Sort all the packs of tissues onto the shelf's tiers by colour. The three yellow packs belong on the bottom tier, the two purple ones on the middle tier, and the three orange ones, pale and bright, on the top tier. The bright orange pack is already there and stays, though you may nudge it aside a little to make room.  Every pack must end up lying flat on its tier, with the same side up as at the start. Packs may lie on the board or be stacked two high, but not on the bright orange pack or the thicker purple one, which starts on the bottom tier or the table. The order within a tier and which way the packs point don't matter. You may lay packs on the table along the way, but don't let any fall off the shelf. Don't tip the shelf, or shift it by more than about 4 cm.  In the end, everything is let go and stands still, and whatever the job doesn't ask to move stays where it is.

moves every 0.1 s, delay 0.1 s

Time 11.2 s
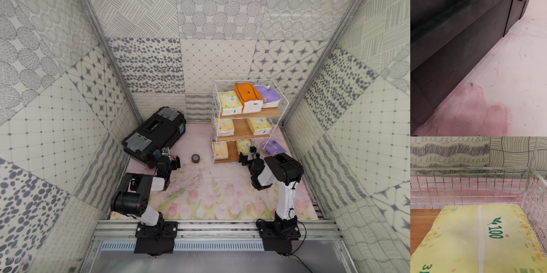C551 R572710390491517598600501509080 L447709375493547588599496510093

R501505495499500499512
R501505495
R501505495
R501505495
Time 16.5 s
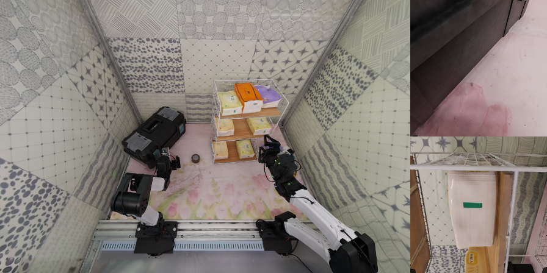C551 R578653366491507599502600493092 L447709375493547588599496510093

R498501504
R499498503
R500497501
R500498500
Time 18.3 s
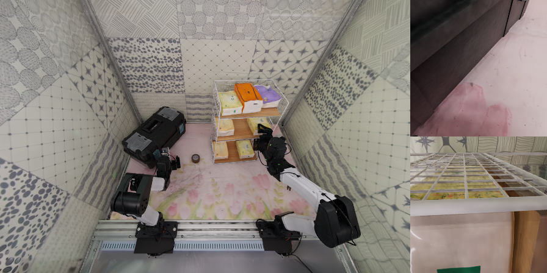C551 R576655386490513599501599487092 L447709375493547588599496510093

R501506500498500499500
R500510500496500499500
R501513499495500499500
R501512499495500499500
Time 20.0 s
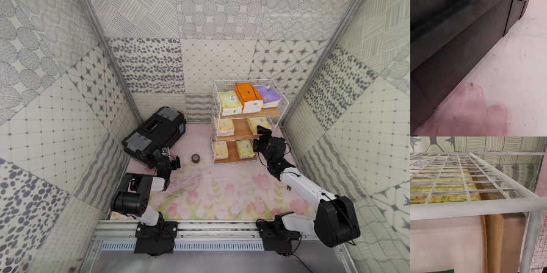C551 R576658386489519598502598481092 L447709375493547588599496510093

R501509499497501500500
R500509499
R500508499
R500508499
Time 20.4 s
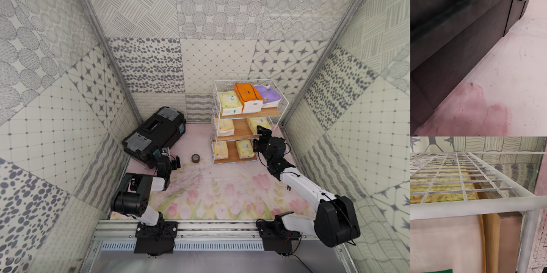C551 R576658385489519598502598481092 L447709375493547588599496510093

R500508499
R500507499
R500507499
R500507499
R501507499
R501506499
R502506499
R501506499
R501504500
R501504500
R502504500
R501504500
R501504500
R501504500
R501504500
R501503500
R501503500
R501503500
R500503500
R500503500
R500503500
R500503500
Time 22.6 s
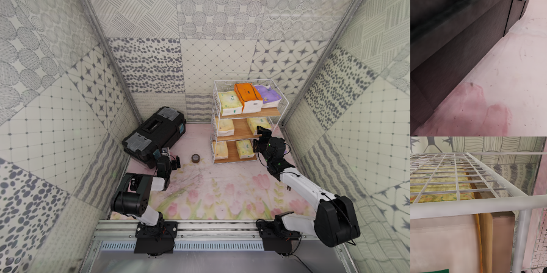C551 R576659385490519598501598481093 L447709375493547588599496510093

R500503500
R500503500
R500503500
R500504500
R499506499
R499506499
R500506499
R500506499
R500506499
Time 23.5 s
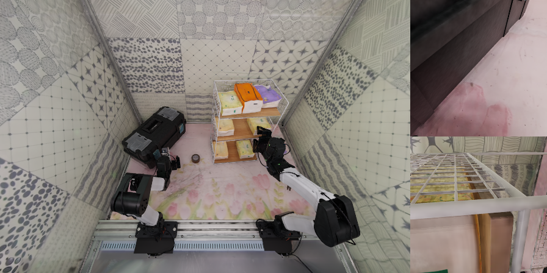C551 R576659386490519598501598481093 L447709375493547588599496510093

R500506499
R500506499
R500506499
R500506499
R500506499
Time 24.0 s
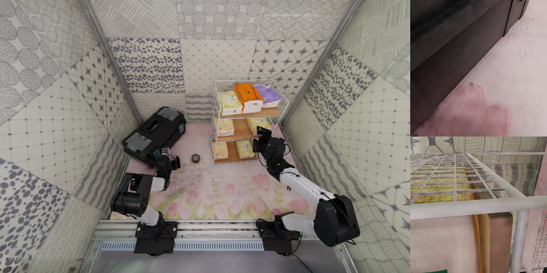C551 R576659386490518598501598482093 L447709375493547588599496510093

R499506499
R499506499
R500505499
R500506499
R497508495495500499500
R494511490493501498500
R494512484491501498500
R493512478488500498500
R491512475487498498500
R490511474487497498500
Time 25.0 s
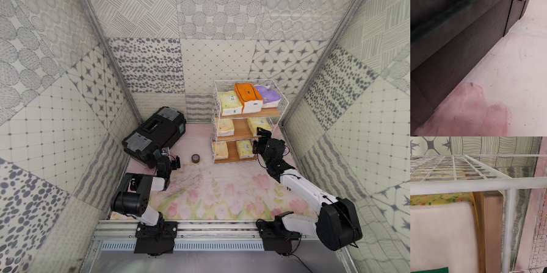C551 R575659382493521597501598479093 L447709375493547588599496510093

R490499481491496498500
R490487487495496499500
R491476492499496500500
R491465495503495501500
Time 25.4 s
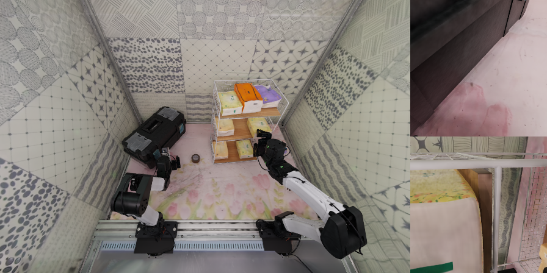C551 R575659378495528596503596472093 L447709375493547588599496510093

R491466495504495502500
R491466496506495503500
R490467497508495503500
R490467498509495504500
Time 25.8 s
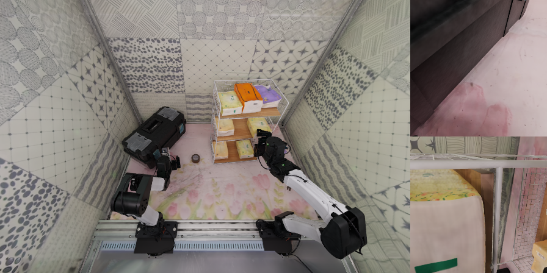C551 R575658378495533594504594467093 L447709375493547588599496510093

R490467498509495504500
R490467498509495504500
R491468499509495504500
R493470501509496504500
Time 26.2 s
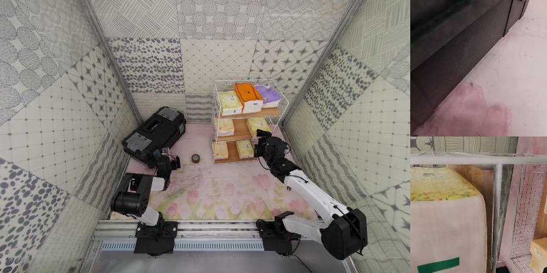C551 R574658377495534594505594466093 L447709375493547588599496510093

R495471502510497504500
R497472503510498503500
R499474504509500503500
R500476504509501502500
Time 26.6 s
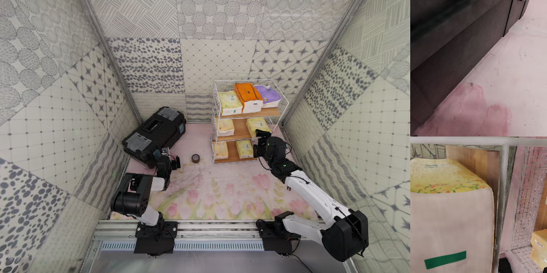C551 R572656376490534594505594466093 L447709375493547588599496510093

R501480504508501502500
R501487503506501501500
R502493502503501500500
R502498501
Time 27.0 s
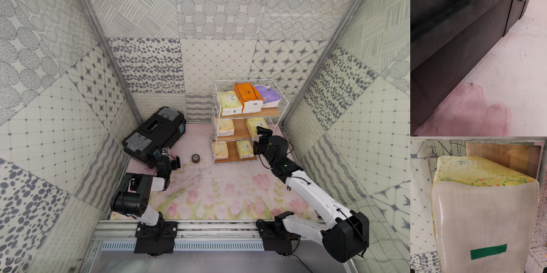C551 R572651377489527596503596473093 L447709375493547588599496510093

R502501501
R503502501
R503502500
R502502500
R502502500
R502502500
R501502500
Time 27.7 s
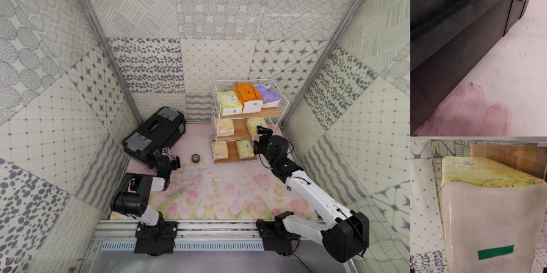C551 R572650377489526596503597474093 L447709375493547588599496510093

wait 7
R503502485500500497500
R505502472501499495500
R506503465501499493500
R506506467503496488500
R505512474505494483500
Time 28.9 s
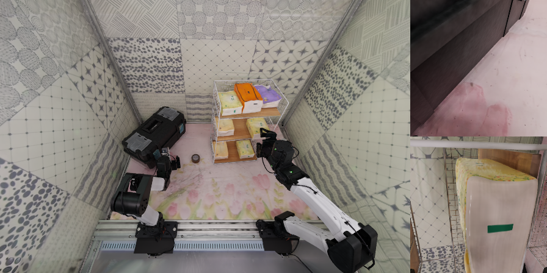C551 R574647369490522597506598479093 L447709375493547588599496510093

R503517485502495485500
R502516489503494485500
R501510491505494486500
R501511490505493487500
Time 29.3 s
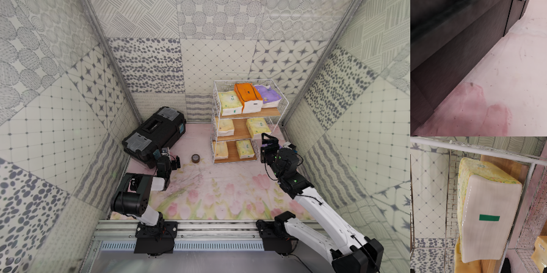C551 R576649363489519598520596483093 L447709375493547588599496510093

R502509491504495489500
R501507494504495492500
R500509494503496494500
R501511495502496494500
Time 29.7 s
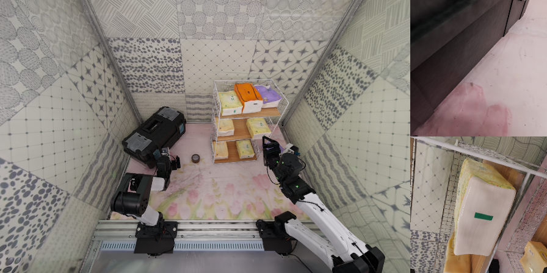C551 R578650361489516598531594488093 L447709375493547588599496510093

R501510494502496495500
R500509496502497496500
R498508497504494475500
R496507499506491453500
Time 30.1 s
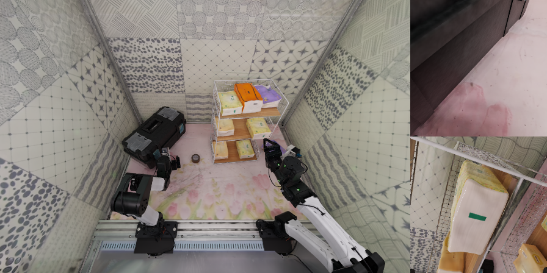C551 R579651359489515598537593490093 L447709375493547588599496510093

R496507500508489434500
R496507500509488425500
R496506500510488420500
R496507500510487418500
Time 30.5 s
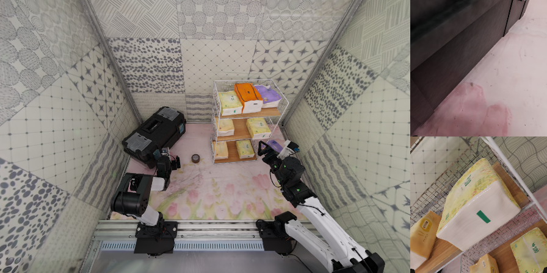C551 R579651359489514598581558501093 L447709375493547588599496510093

R496507500507490440500
R496507500504493462500
R496507500502495481500
R496507500501496491500
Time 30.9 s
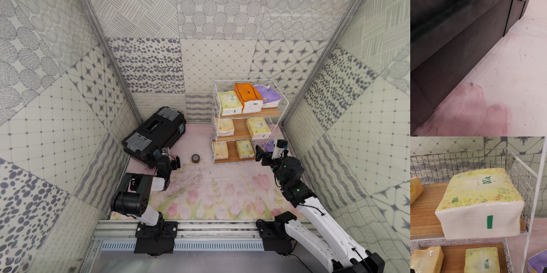C551 R579651359489514598599505510093 L447709375493547588599496510093

R496507500500497496500
R496507500500497499500
R497506500
R498503500
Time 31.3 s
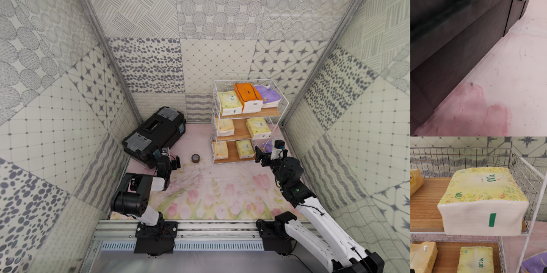C551 R578653359488515598599499512093 L447709375493547588599496510093

hold
hold
hold
hold
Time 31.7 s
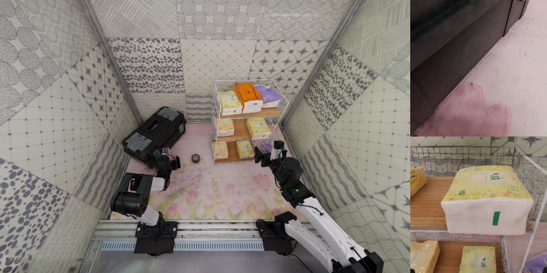C551 R578653359487514598599499514093 L447709375493547588599496510093

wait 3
R499496511502501501500
R497490522506502502500
R495492531506502502500
R495494535505502501500
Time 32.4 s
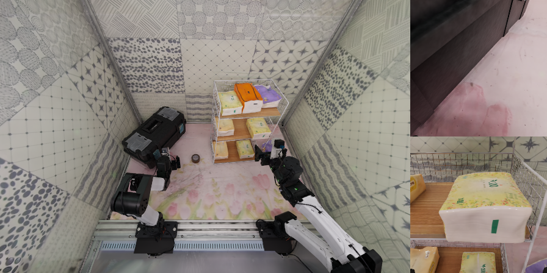C551 R577653361487512598599500513093 L447709375493547588599496510093

R498492531504501501500
R499484526505501501500
R499476524507500502500
R498478523506499501500
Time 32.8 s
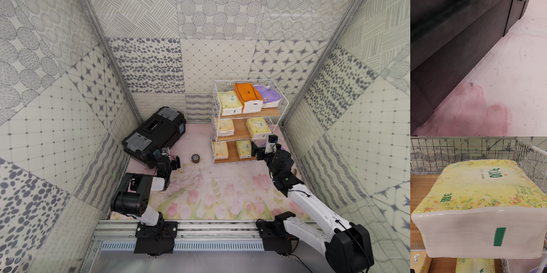C551 R577658371489515598599499511093 L447709375493547588599496510093

R498484522504499501500
R498486519503499501500
R496487516503499500500
R497487512503499500500
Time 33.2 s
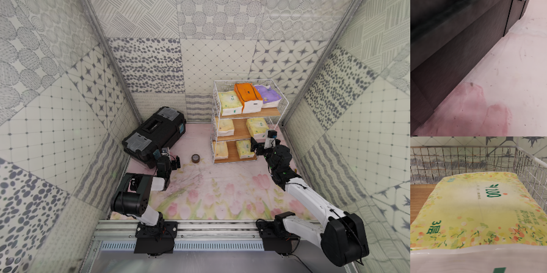C551 R577657377489514599599500511093 L447709375493547588599496510093

R497488511503500500500
R498488512
R498489513
R498489514
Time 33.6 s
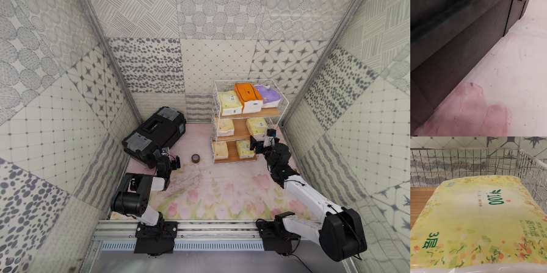C551 R577656379489513599599500511093 L447709375493547588599496510093

R498489512
R498489509
R498488506
R498488505
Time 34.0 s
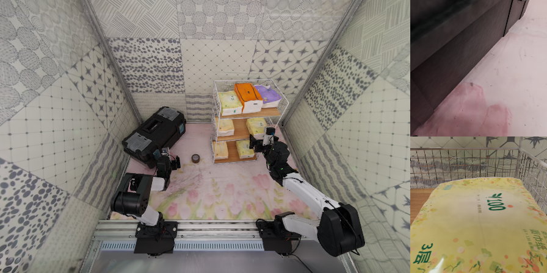C551 R577657381489513599599500511093 L447709375493547588599496510093

R499489505
R499489505
R499491504
R499496503
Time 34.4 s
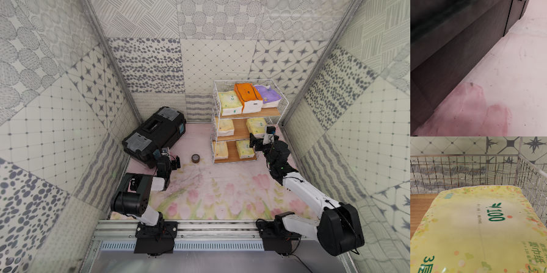C551 R576654382489511599599500511093 L447709375493547588599496510093

hold
hold
hold
hold
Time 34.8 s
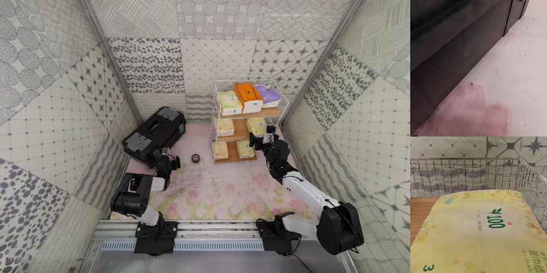C551 R576654382489511599599500511093 L447709375493547588599496510093

hold
R500500500500500500460
R500500500500500500460
R500500500500500500460
R500500500499500500460
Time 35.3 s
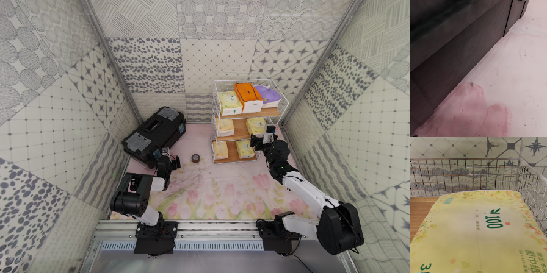C551 R576654382489511599599500511080 L447709375493547588599496510093

R500500500499500500460
R500500500500500500460
R501497497
R502494494
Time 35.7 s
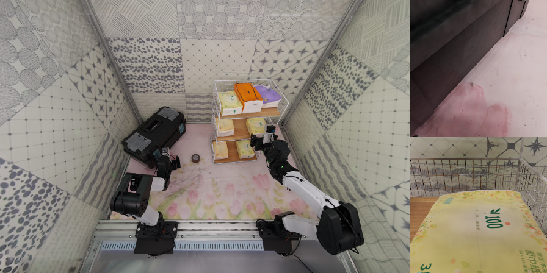C551 R576654382489511599599500511080 L447709375493547588599496510093

R503490483501501500490
R504486473503502500490
R504487460503503499490
R505494453502503499490
R504505462499503498490
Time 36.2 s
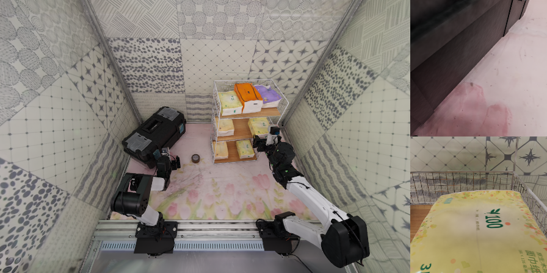C551 R577647375489507599599500511080 L447709375493547588599496510093

R507513463497505498490
R507518462495505498490
R507520456494505497490
R507517454497505499490
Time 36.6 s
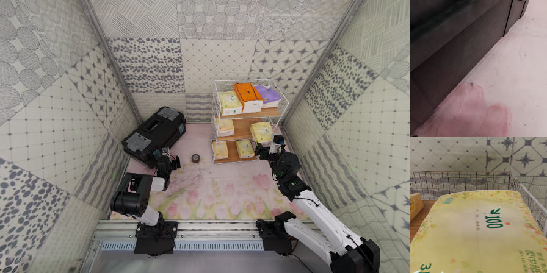C551 R577646362490506599599499510080 L447709375493547588599496510093

R507517454498505500490
R506522460498504500490
R505536473496504500490
R504549486496504501490
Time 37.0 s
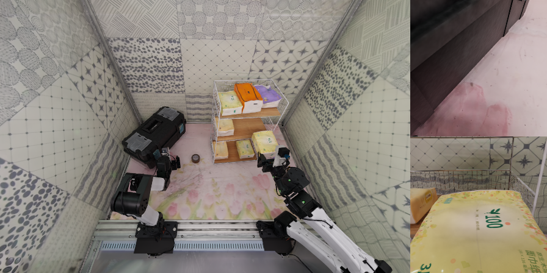C551 R576646348488502599599500512080 L447709375493547588599496510093

R503550494495503501490
R500551498497502503490
R499541498501501506490
R498533498503501507490
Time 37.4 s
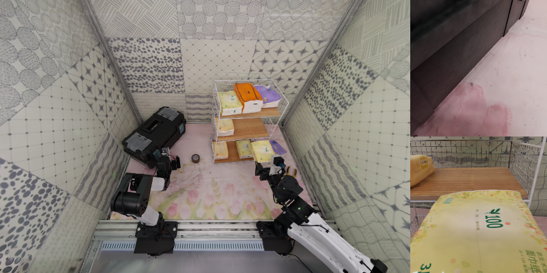C551 R576662345489508599599499511080 L447709375493547588599496510093

R496530506506500508490
R495525514509499510490
R494522526509499508490
R495513533510498507490
